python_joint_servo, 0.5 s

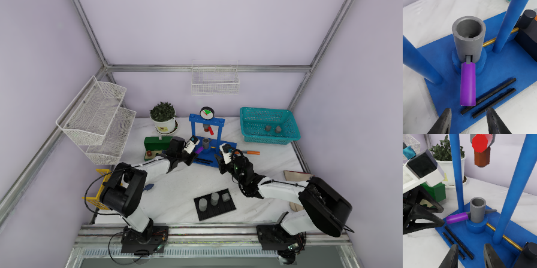R joints 43 84 32 37 10 3, 327 -36 158, 81 52 -26, 54 -84 0, 29. L joints -23 95 49 4 15 13, 381 91 88, 56 -52 -64, -69 -73 0, 38. Camera -117 57 869, 63 -1 -77, -1 -100 0
right.servo_j([0.753, 1.459, 0.553, 0.647, 0.175, 0.046])
right.gripper.move(0.029)
left.servo_j([-0.397, 1.658, 0.856, 0.078, 0.261, 0.233])
left.gripper.move(0.038)

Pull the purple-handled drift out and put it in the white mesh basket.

right.gripper.move(0.028)
left.servo_j([-0.416, 1.758, 0.908, 0.129, 0.244, 0.218])
left.gripper.move(0.037)
